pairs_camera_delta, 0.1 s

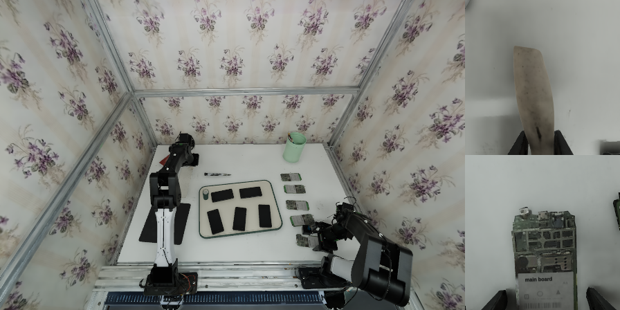R 362 380 839, -36 58 73, 13 -74 66, 67. L -232 49 1095, 2 31 95, 100 3 -4, 21. Camera 899, -1 -67 -75

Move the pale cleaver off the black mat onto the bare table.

R: position x=+0 y=+0 z=+0 grip=+1 | L: position x=+7 y=-16 z=+11 rotation rx=-0.2 ry=+0.1 rz=-0.6 grip=-21
